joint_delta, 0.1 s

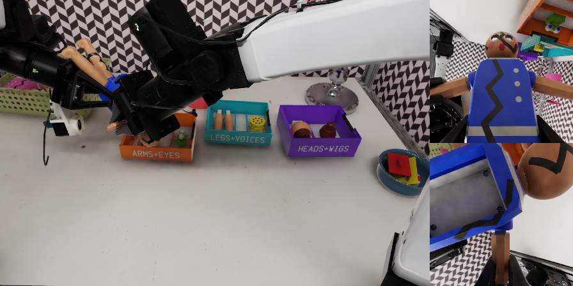R joints 56 96 73 -17 -9 98, 250 108 172, 28 70 -65, -50 -48 -72, 14. L joints -4 105 81 -65 68 -104, 327 128 183, -6 -93 -37, 97 2 -22, 60. Camera -157 -24 480, 76 -5 -65, -4 -100 3

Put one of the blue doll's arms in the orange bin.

R508493504503462497486 L502502501534479506459
